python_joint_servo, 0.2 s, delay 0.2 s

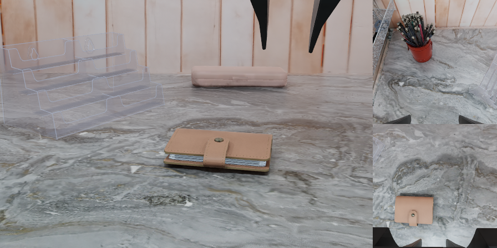R joints 37 85 71 -56 17 44, 254 -142 133, 43 -4 -90, -17 -98 -4, 38. L joints 0 73 71 -41 -1 1, 337 307 220, 73 1 -68, -1 -100 -2, 74. Camera -190 -52 187, 96 0 -29, 0 -100 0
right.servo_j([0.640, 1.478, 1.237, -0.984, 0.293, 0.769])
right.gripper.move(0.038)
left.servo_j([0.001, 1.274, 1.241, -0.724, -0.011, 0.016])
left.gripper.move(0.074)

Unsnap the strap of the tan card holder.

right.servo_j([0.749, 1.613, 1.272, -1.035, 0.251, 0.940])
right.gripper.move(0.036)
